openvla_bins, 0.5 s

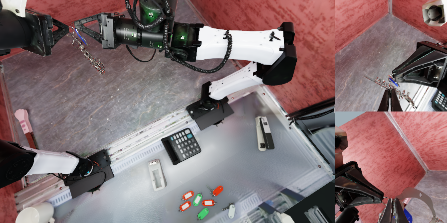R -201 -202 363, -99 -12 -8, 0 -57 82, 2. L -232 -182 340, 28 -47 84, 93 35 -12, 2. Camera 714, -2 -30 -95

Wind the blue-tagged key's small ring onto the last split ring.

132 133 120 79 122 124 0 127 128 128 128 128 128 0
